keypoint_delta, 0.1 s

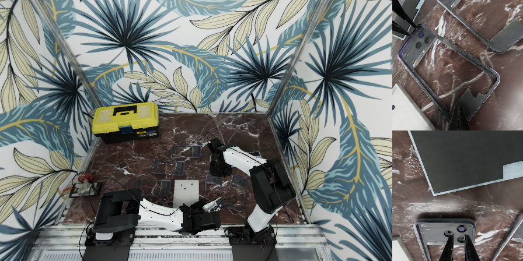R 116 841 378, -2 100 4, 99 3 -13, 13. L 56 860 233, 37 71 60, 53 37 -77, 0. Camera 878, 0 78 62, 100 0 0

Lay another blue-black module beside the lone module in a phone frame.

R491466489482495523491500530
